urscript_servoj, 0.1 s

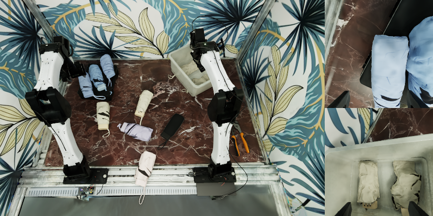R joints 11 126 129 -61 25 69, 543 -273 202, 53 -32 -79, -81 -48 -34, 70. L joints 10 128 128 -77 -2 -14, 477 394 147, 20 9 -98, 40 -92 0, 71. Camera -98 -43 881, 47 -2 -88, -1 -100 1
servoj([0.1870, 2.2040, 2.2508, -1.0713, 0.4371, 1.2046]) # right
rq_move(66) # right
servoj([0.1683, 2.2347, 2.2418, -1.3440, -0.0373, -0.2424]) # left
rq_move(63) # left

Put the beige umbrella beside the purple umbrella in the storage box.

rq_move(67) # right
servoj([0.2612, 2.0073, 2.0303, -1.2326, -0.0215, -0.0986]) # left
rq_move(60) # left
